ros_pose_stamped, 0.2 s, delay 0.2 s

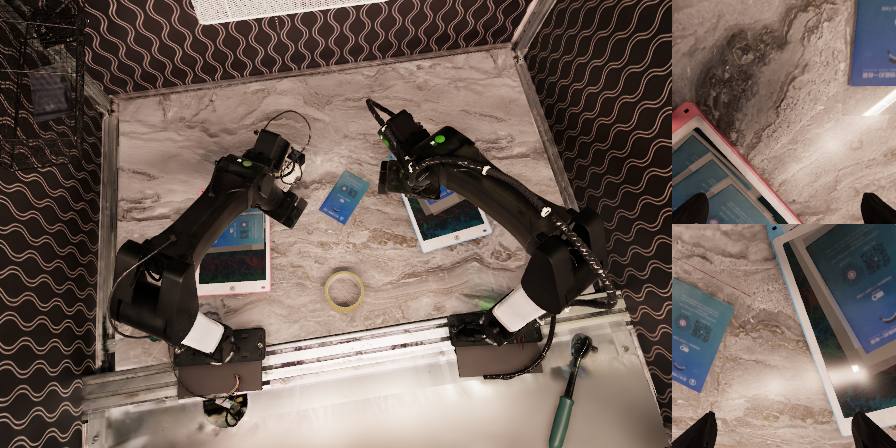R 305 -121 122, 18 4 -98, -16 -98 -7, 79. L 297 154 82, 12 -12 -99, -58 -81 2, 92. Camera -25 36 918, 31 -1 -95, -7 -100 -2
right_pose: {position: {x: 0.3046, y: -0.1215, z: 0.1223}, orientation: {x: -0.992, y: 0.083, z: -0.091, w: 0.029}}
right_gripper: {position: 0.0794}
left_pose: {position: {x: 0.2967, y: 0.1543, z: 0.0816}, orientation: {x: 0.949, y: -0.305, z: 0.077, w: 0.037}}
left_gripper: {position: 0.0915}

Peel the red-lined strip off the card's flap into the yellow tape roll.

right_pose: {position: {x: 0.3086, y: -0.1330, z: 0.1379}, orientation: {x: -0.987, y: -0.017, z: -0.154, w: 0.051}}
right_gripper: {position: 0.0688}
left_pose: {position: {x: 0.3041, y: 0.0954, z: 0.0765}, orientation: {x: 0.952, y: -0.295, z: 0.075, w: 0.025}}
left_gripper: {position: 0.0922}
